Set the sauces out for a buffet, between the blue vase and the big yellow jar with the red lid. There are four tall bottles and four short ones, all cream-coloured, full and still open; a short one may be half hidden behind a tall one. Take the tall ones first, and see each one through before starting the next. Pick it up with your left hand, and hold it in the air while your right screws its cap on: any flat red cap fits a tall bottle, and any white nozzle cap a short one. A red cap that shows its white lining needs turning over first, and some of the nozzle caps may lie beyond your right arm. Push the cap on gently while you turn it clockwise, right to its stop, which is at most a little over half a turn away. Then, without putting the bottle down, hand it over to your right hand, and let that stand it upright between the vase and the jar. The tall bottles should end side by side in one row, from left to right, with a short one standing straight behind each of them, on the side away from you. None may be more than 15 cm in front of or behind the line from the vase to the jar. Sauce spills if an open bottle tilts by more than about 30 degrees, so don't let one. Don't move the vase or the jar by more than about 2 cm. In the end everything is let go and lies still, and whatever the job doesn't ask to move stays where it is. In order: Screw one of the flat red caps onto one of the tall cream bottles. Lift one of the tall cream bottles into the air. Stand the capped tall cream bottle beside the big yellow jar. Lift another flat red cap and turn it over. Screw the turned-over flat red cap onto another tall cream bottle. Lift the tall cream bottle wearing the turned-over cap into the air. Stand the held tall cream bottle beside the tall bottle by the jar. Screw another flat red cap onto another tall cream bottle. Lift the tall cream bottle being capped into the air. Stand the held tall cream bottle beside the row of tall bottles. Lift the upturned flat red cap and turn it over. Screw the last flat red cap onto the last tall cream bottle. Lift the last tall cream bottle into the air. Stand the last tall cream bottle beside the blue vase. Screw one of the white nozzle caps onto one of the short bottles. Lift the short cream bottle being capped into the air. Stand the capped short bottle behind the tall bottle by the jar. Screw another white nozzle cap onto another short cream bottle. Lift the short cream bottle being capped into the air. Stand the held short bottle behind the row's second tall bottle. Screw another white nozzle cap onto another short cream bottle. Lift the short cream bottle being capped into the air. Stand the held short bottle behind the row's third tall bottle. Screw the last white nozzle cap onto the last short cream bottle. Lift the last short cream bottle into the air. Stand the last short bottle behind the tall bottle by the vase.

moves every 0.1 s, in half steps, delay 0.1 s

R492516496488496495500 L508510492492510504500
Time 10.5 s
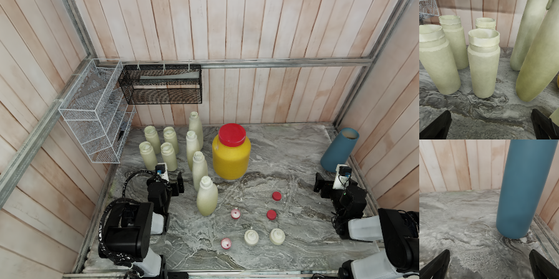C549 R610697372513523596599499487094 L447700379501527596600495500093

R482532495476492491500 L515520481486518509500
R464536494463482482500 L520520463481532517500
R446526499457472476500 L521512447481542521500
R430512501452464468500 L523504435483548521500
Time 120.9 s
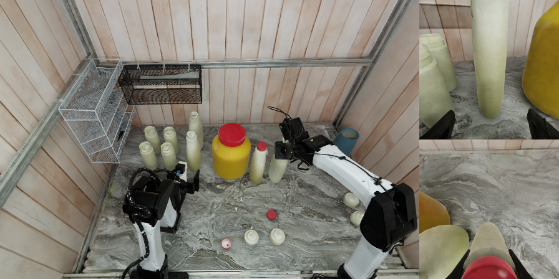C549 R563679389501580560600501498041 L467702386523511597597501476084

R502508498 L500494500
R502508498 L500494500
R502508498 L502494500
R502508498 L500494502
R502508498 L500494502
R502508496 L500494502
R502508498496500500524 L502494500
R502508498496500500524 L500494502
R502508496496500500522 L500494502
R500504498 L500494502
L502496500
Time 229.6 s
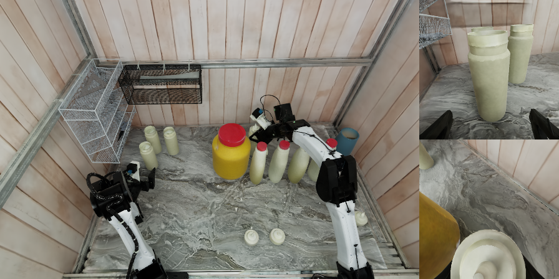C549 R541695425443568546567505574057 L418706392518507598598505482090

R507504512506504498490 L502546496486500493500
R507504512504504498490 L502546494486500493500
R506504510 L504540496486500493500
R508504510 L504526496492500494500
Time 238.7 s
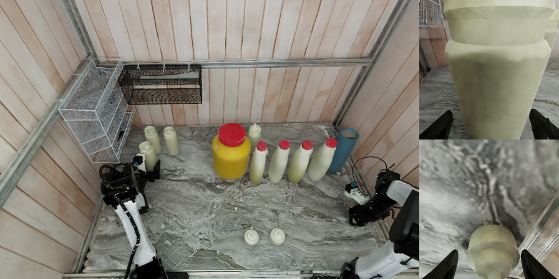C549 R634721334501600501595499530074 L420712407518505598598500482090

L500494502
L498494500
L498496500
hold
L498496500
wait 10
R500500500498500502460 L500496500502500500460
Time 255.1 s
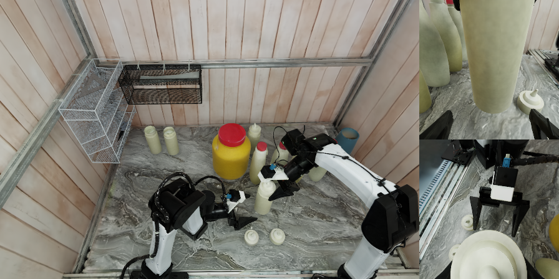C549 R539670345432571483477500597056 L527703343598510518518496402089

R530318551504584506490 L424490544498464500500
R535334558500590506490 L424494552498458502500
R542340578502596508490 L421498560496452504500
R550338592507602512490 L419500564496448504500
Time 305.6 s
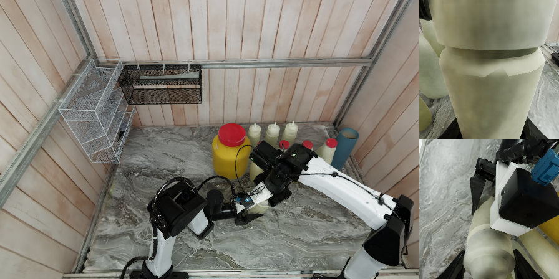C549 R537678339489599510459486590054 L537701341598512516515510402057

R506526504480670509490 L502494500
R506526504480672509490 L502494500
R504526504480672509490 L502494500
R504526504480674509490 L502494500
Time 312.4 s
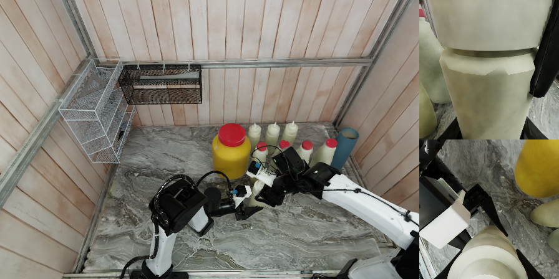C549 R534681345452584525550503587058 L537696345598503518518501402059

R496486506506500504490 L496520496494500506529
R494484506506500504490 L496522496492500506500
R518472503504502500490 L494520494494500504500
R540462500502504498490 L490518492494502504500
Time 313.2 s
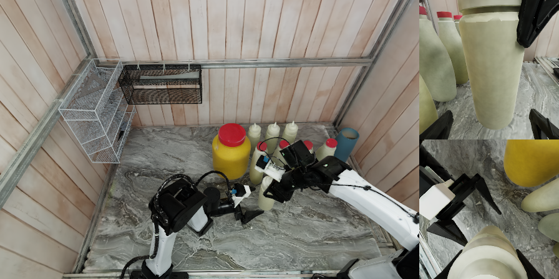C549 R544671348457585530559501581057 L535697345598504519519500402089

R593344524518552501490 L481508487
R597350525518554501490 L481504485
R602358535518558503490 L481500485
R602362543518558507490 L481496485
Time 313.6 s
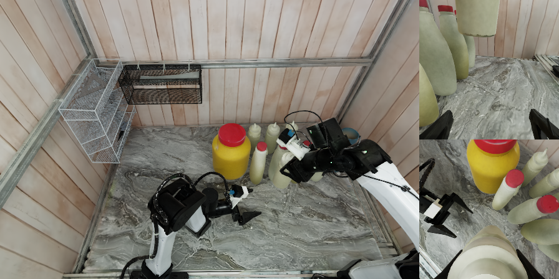C549 R556646354465579550577494564057 L533699345598506519519499402089

R603380565516560509490 L481492485
R604396577515562511490 L481488485
R605410603519562515490 L481488485
R606416621523562517490 L481490485
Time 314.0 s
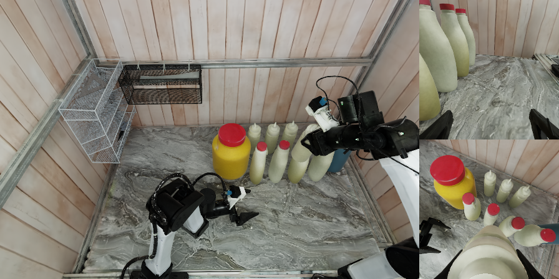C549 R570630365476573564591494541057 L531699345598506519519498402089

R605446633523560515490 L481492485
R603470639521558513490 L481492485
R593508636516554509490 L481490485
R587522638518550507490 L481488485504504498500
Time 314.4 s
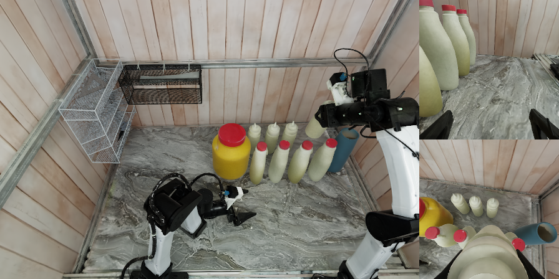C549 R588629389495570571600498509057 L529699344598506519519498402089

R580530632520544503490 L481490485504504498500
R576532632524540501490 L481492483
R568538629522534501490 L483492483
R558548625522528501490 L483492483
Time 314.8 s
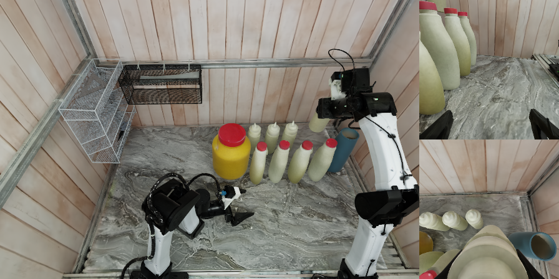C549 R598642408507570571600498491057 L526698344598505519519498402089

R550570614512518501490 L483490483
R543584604506510502490 L481490483
R534604586498498502490 L481492483
R524616575492488504490 L481492485504504502500
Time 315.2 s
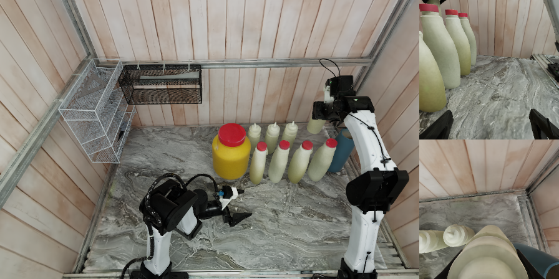C549 R605664422511576564599497485057 L524697344598505519519499402089

R509600558494478506490 L483494485
R498588546496472508490 L483496483
R494554538502476506490 L483502483
R494534532508480506490 L481504483
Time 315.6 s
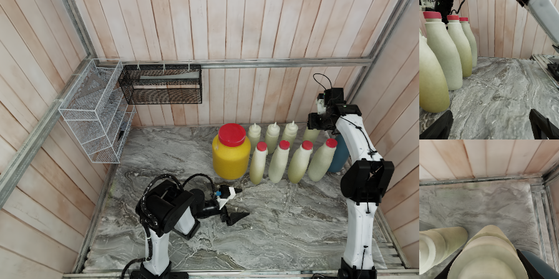C549 R607685427503583556600500495057 L522696343598504519519501402089

R497526526510486504490 L483502485
R499528520508492502490 L483500485
R501520514508496502490 L487502485
R503506514508498502490 L489504484498502502500
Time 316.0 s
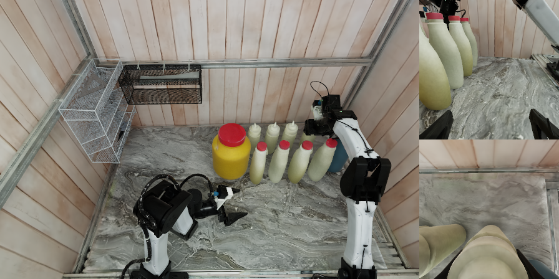C549 R606693428499584554600502500057 L520695343598504519519502402089

R503498512508498502490 L491506484
R503488512508498500490 L491506486
R502498506504498500490 L493504488
R504504500500500500490 L493502488
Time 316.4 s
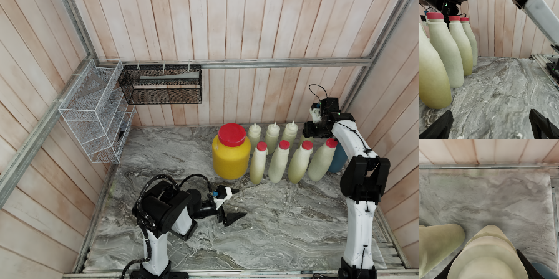C549 R606696428498584554600502500057 L520696343598504519519501402089

R504504500 L495502486
R504504500 L495502486
R504504500 L495502488
R504504500 L498504492
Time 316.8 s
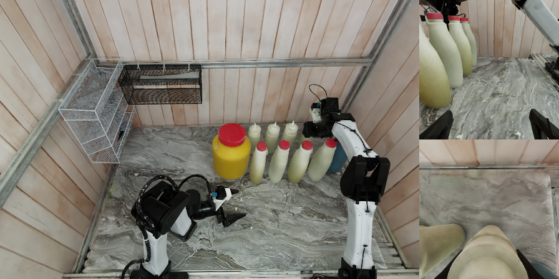C549 R606696428498584554600502500057 L519695342598504519519501402089

R504504500 L500504496
R504504500 L500504498
R504504500 L500504500
R502504498
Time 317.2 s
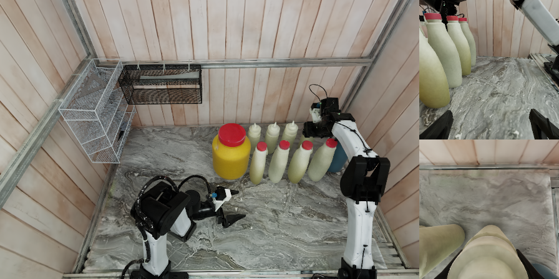C549 R606696428498584554600502500057 L519695342598504518518501402089

R502504498
R502504498
R502504496
R502504496
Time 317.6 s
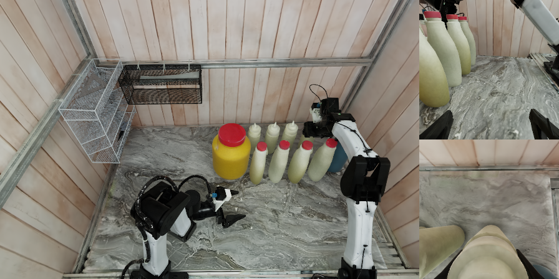C549 R606696428498584554600502500057 L519696342598505518518501402089

R502504496498500500518
R502504496498500500518
R502504496498500500517
R500492502
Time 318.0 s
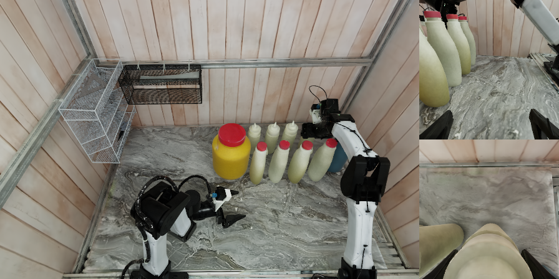C549 R606698427498585553600502500074 L519696342598505518518501402089

R500488504
R498488504
R500482500502502500500
R502476496500506500500
R502458490500510500500
R503438486502516500500
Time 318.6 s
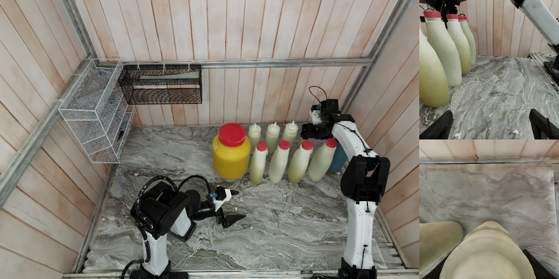C549 R606698426498586551600502500075 L519696342598505518518501402089

R503420484504520500500
R503406480504524498500
R498380490513524485500
R490366498523524473500
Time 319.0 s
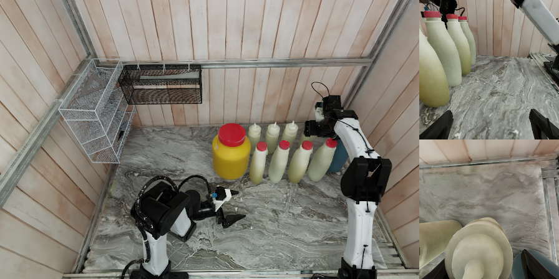C549 R609690425505586551600500490075 L519696342598505518518501402089

R462368500527508473500
R442366499527492479500
R471370489526484491500
R507376482526482501500
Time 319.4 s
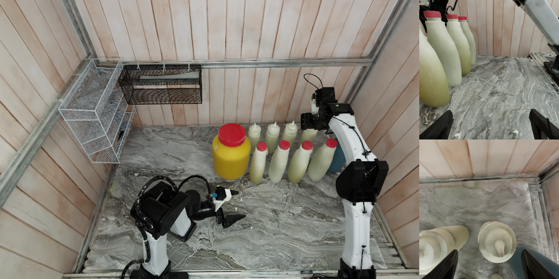C549 R602679426512581557599492491075 L519696342598505518518501402089

R527400477520488505500
R533424480516492505500
R514448495512494503500
R494468500508494504500
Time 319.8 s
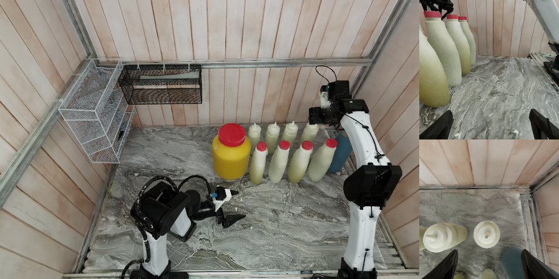C549 R607668423509578562600492494075 L519696342598505518518501402089

R486472501508494504500
R484472501508496504500
R486472501508496502500
R488472501508496502500
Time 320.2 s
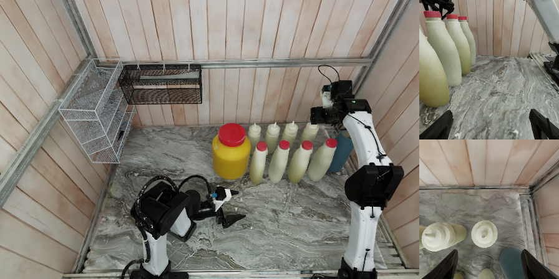C549 R607668423508578563600493495075 L519696342598505518518501402089

R488472501508496502500
R490472500508498502500
R492476500508498500500
R494480502506500500500
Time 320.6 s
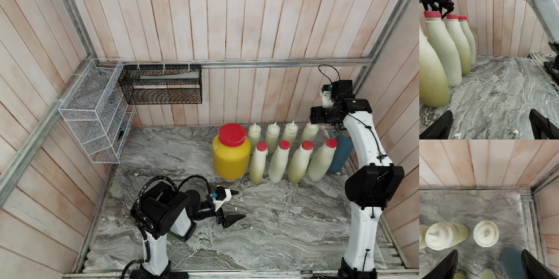C549 R606666423507577564600494496075 L519696342598505518518501402089

R498490502
R500502504
R502506504
R502506504
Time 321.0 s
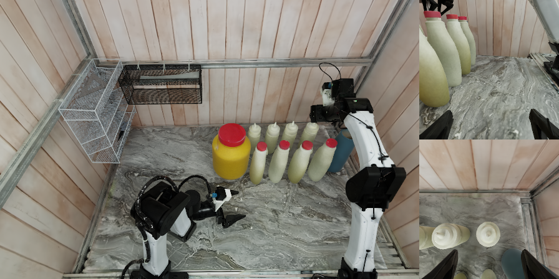C549 R605664422507575565600494497075 L519696342598505518518501402089

R502504504
R502504504
R502504504
R502506502
R502510502
R502514502
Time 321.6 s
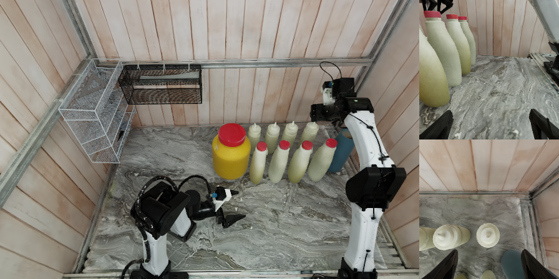C549 R605663423507575566600494497075 L519696342598505518518501402089

R502512502
R502514502
R502512502
R502512500
R502508500
R502504498
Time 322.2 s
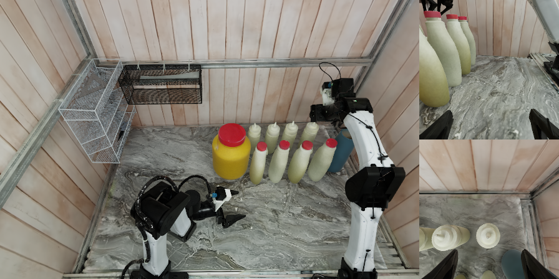C549 R605664423507575566600494497075 L519696342598505518518501402089

R502504498
hold
hold
hold
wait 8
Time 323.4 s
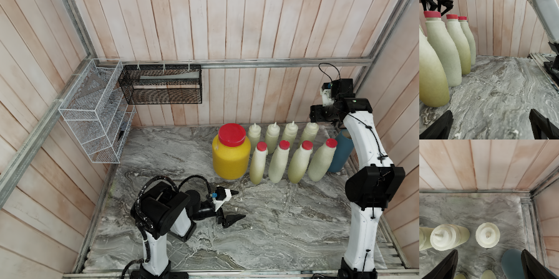C549 R606665423507575565600494496075 L519696342598505518518501402089

done
